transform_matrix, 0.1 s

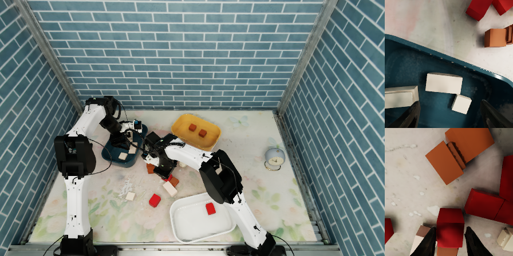R 319 52 40, 5 12 -99, 89 -45 -1, 37. L 461 236 87, -3 -35 -94, -99 -12 8, 76. Camera -133 -62 901, 64 -1 -77, 0 -100 1
right matrix: 0.450 0.892 0.050 0.319 0.884 -0.452 0.116 0.052 0.126 -0.008 -0.992 0.040; gripper: 0.037
left matrix: 0.142 -0.989 -0.033 0.461 -0.930 -0.122 -0.346 0.236 0.339 0.080 -0.938 0.087; gripper: 0.076

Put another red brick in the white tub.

right matrix: 0.449 0.892 0.044 0.316 0.886 -0.451 0.111 0.049 0.119 -0.011 -0.993 0.059; gripper: 0.015
left matrix: 0.423 -0.906 0.009 0.429 -0.872 -0.410 -0.266 0.227 0.245 0.105 -0.964 0.127
